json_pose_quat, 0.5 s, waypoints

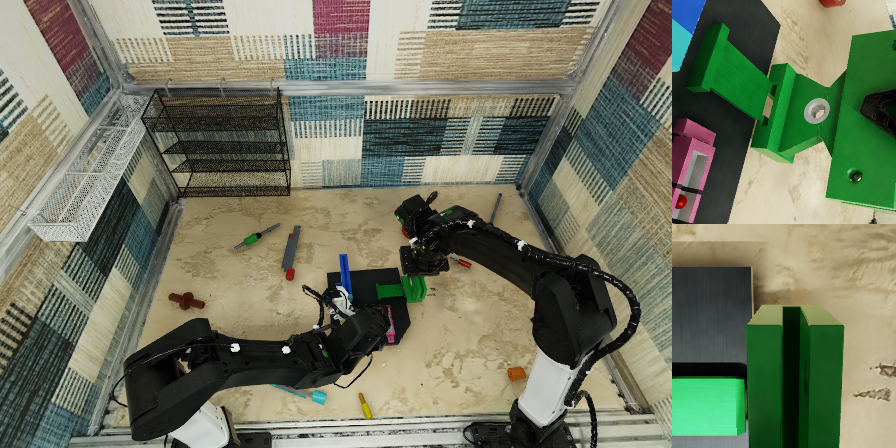R 349 -134 115, 26 1 -97, 4 -100 0, 20. L 238 -33 121, 72 -50 -48, 23 -48 84, 23. Camera -147 70 872, 65 -2 -76, -4 -100 -1
{"right": {"position": [0.349, -0.134, 0.115], "rotation": [0.002, -0.991, -0.022, -0.129], "gripper": 0.020}, "left": {"position": [0.238, -0.033, 0.121], "rotation": [0.415, 0.810, 0.294, 0.291], "gripper": 0.023}}

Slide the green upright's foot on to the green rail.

{"right": {"position": [0.349, -0.127, 0.111], "rotation": [0.012, -0.991, -0.022, -0.132], "gripper": 0.005}, "left": {"gripper": 0.022}}
